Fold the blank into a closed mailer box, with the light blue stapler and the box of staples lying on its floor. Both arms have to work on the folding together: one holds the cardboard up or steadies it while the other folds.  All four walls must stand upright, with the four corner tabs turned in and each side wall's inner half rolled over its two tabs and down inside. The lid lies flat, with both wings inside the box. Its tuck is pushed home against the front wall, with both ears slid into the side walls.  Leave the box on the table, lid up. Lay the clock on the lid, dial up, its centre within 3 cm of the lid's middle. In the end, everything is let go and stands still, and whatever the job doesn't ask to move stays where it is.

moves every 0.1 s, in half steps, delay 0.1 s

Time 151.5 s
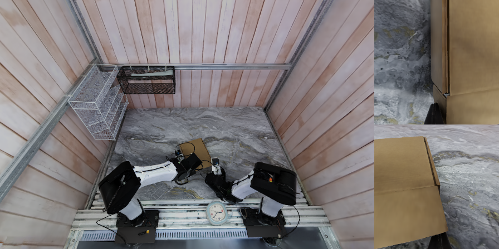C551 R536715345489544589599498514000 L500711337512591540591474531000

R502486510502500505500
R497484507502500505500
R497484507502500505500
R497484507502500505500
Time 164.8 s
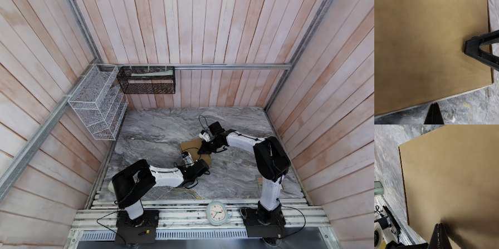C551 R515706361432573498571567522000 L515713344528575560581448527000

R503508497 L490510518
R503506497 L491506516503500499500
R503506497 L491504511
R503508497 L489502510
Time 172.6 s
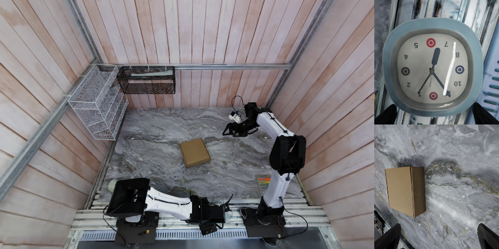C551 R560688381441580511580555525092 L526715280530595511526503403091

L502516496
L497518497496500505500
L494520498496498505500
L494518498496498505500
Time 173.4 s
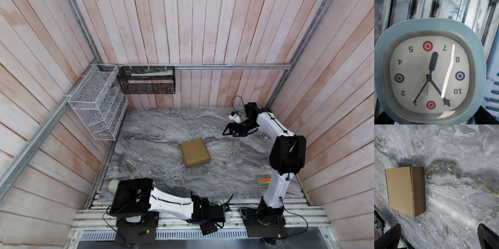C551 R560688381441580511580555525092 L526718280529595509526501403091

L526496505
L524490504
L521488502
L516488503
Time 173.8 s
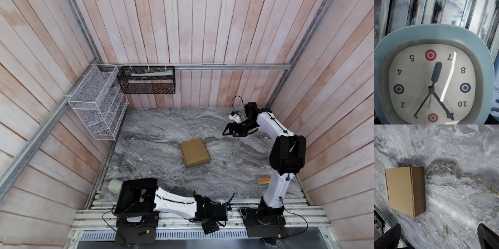C551 R560688381441580511580555525092 L528719280528595509526501404091

L513488501
L511488500
L509488499
L509488499
L511488500
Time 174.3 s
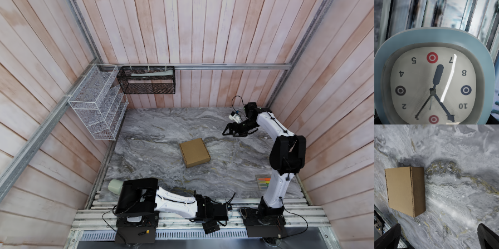C551 R560688381441580511580555525092 L529718280528595509526501403092

L509490499501500498474
L506494501501500498474
L502496501501500498475
L504496500501500498475
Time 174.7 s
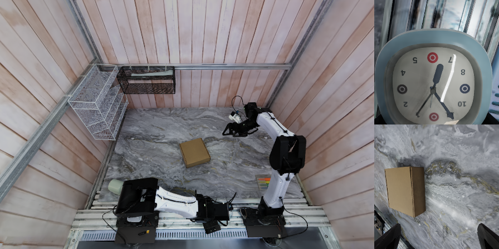C551 R560688381441580511580555525092 L530718280528595509526501403091

L504496500501500498475
L504496500
L504496500
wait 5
L499486502
L499472502501502498490
L495454507
L491438511499504497490
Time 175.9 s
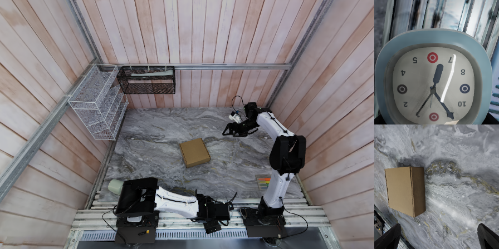C551 R560688381441580511580555525092 L530716280528596509525502403091

L486418527
L483406540498504499490
L475414553
L470424555497506501490
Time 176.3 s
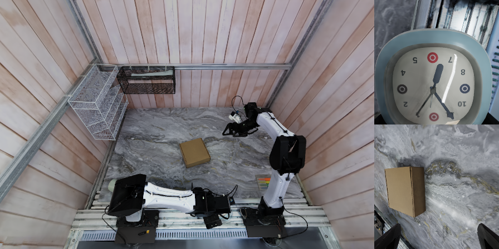C551 R560688381441580511580555525092 L530703287531595510526502403091

L461450561497508503490
L459466565497510503490
L457484584497512503490
L460494598495514502490
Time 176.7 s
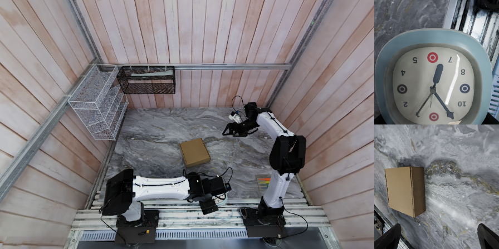C551 R560688381441580511580555525092 L525698299529595510526503403091

L458494619496514498490
L456492629497516497490
L458494634495516496490
L458500634494516498490
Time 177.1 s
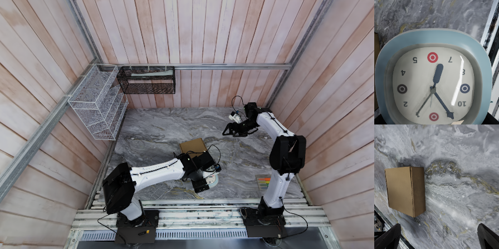C551 R560688381441580511580555525092 L516696323528595511527503404091

L459504630494514498490
L460504624493514497490
L464502609493514495490
L470502596492512494490
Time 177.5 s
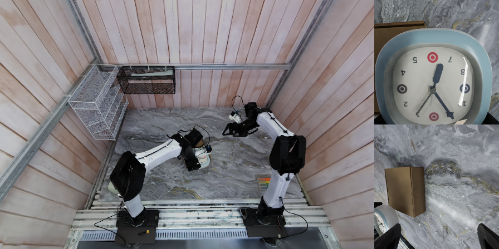C551 R560688381441580511580555525092 L508697349527596512528504404091

L476502572492510494490
L482504558491508496490
L488508538492508494490
L493512527492506494490
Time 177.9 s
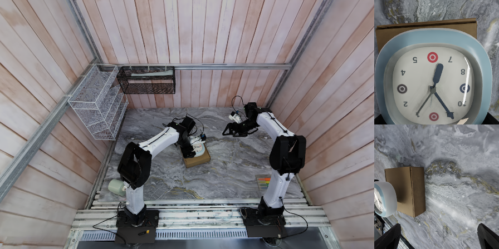C551 R560688381441580511580555525092 L504697363527596512527504404091

L498526510492504494490
L502536501492502494490
L507538494492502492490
L508540492494502493490
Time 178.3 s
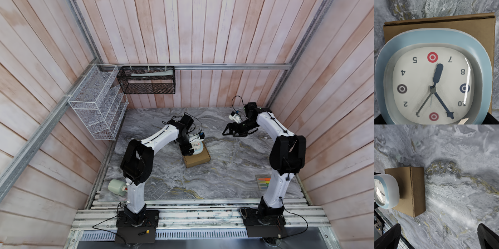C551 R560688381441580511580555525092 L503700365527596511527504404091

L505534489492502492490
L505524489492502492490
L505516489492502492490
L505514489492502492490
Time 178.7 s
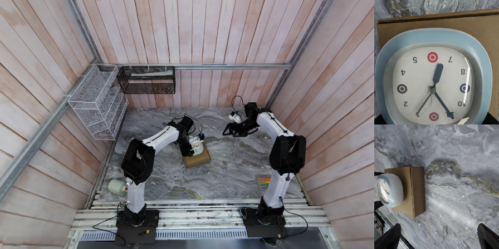C551 R560688381441580511580555525092 L503702366527596512527504404091

L503516488492502492490
L503516488492502494490
L503512488493500495490
L503506493
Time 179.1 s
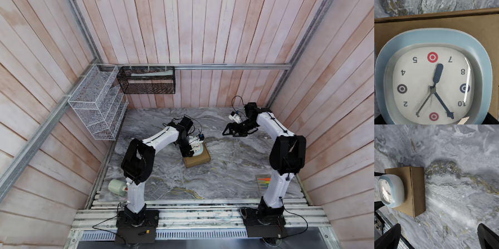C551 R560688381441580511580555525092 L503703365529595509526502404091

L502504494
hold
L500498500500500500514
hold
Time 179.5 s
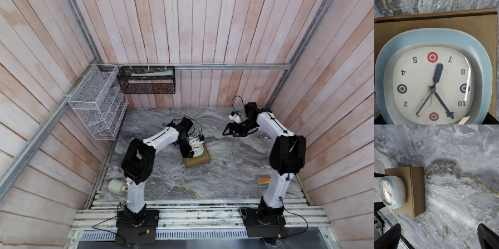C551 R560688381441580511580555525092 L504704364530595508526500403091

hold
hold
hold
hold
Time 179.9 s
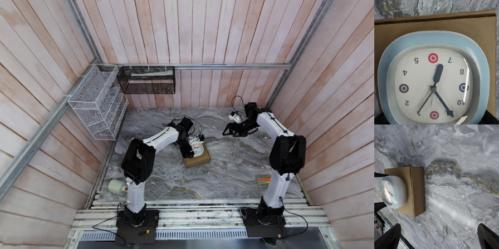C551 R560688381441580511580555525092 L504704364530595508526500403093

L486496496
L477492492500502500500
L467482490
L464472487
L466444483
L466426479
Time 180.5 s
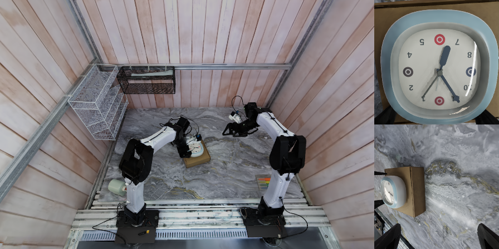C551 R560688381441580511580555525092 L499702364530595508527500404093

L465420476
L466416479
L474428484
L480444485500502500500
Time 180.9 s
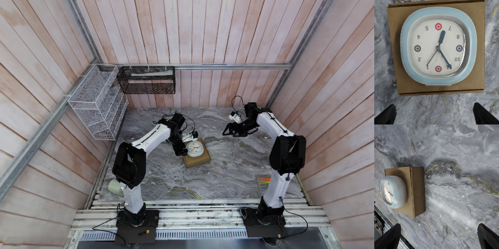C551 R560688381441580511580555525092 L494692363530595509527501404093

L489466484
L495480487
L499482493
L500480496
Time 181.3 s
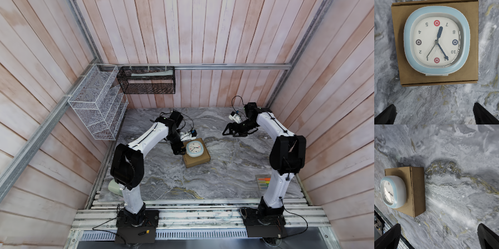C551 R560688381441580511580555525092 L492690362530595508527499404093

L500480496
L500480496
L500480496
L501480498
L501484498
L503490499
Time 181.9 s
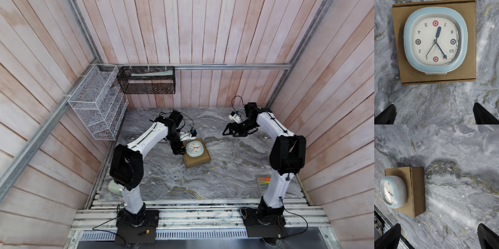C551 R560688381441580511580555525092 L492688361530595508526500404093

hold
hold
hold
hold
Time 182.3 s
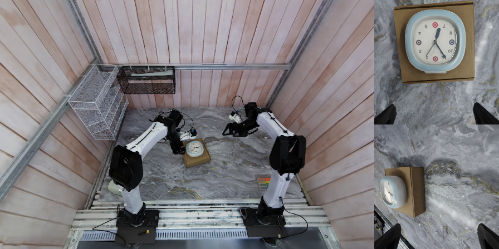C551 R560688381441580511580555525092 L492688361530595509526500403093

hold
hold
hold
hold
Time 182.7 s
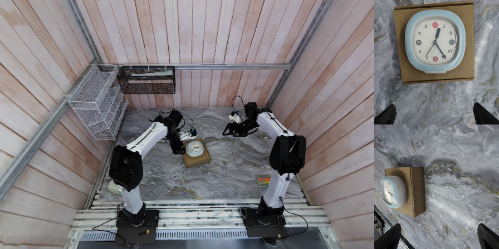C551 R560688381441580511580555525092 L492688361530595508526500403093

hold
hold
hold
hold
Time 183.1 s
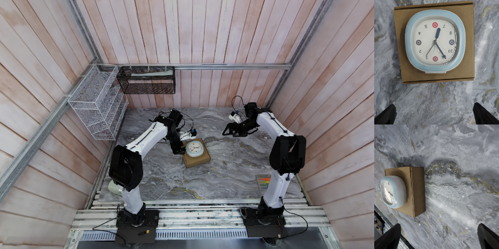C551 R560688381441580511580555525092 L492688361530595508526500403093

hold
hold
